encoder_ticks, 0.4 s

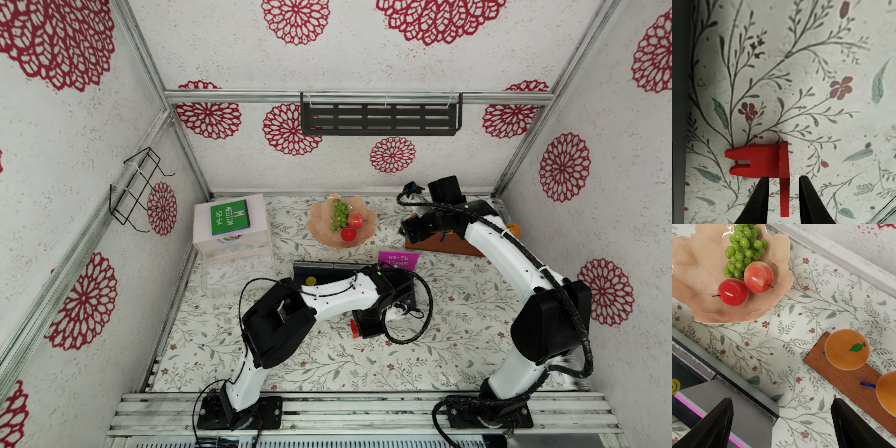R joints 16 101 92 -47 -7 -13, 435 -151 207, 52 28 -81, 52 -85 4, 72. L joints -58 116 85 -61 2 16, 196 -12 47, -2 2 -100, -96 -27 2, 21. Camera -115 75 894, 63 -1 -78, 0 -100 0
2233,3201,3094,1512,1964,1904,72,1388,3372,3020,1356,2066,2231,21

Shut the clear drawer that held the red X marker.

2230,3221,3144,1393,1915,1734,72,1443,3231,2946,1388,2023,2199,22
